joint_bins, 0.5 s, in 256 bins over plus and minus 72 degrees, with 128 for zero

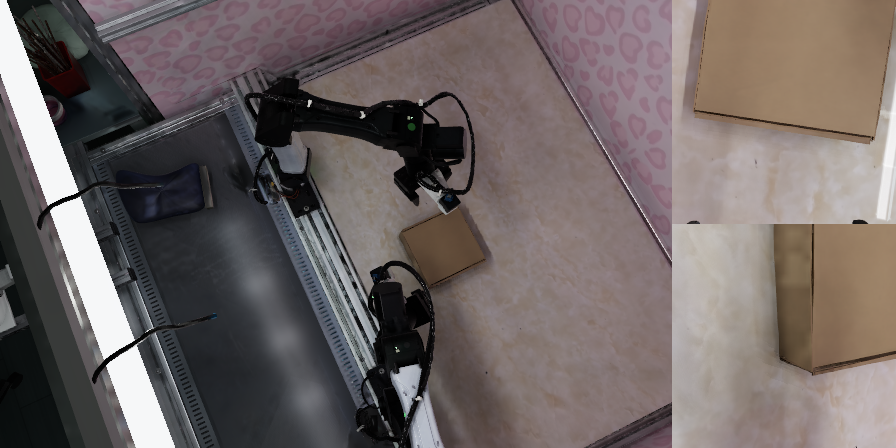R joints 76 57 42 -50 24 -23, 119 -104 118, 48 28 -83, 87 0 50, 60. L joints -31 84 73 -61 18 47, 248 95 166, 10 -42 -90, -99 -17 -3, 60. Camera -79 -133 1386, 9 20 -98, 91 -42 0

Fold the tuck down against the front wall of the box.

128 128 128 127 128 128 166 128 128 129 127 128 128 166
